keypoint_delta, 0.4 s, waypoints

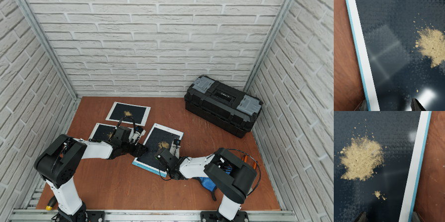R 19 871 403, -10 77 63, 96 24 -14, 47. L -125 870 462, 56 73 38, 76 -28 -58, 47. Camera 891, 0 77 64, 100 -1 0

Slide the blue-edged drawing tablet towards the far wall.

R496486512464478502472491520 L504487485507489512496497509
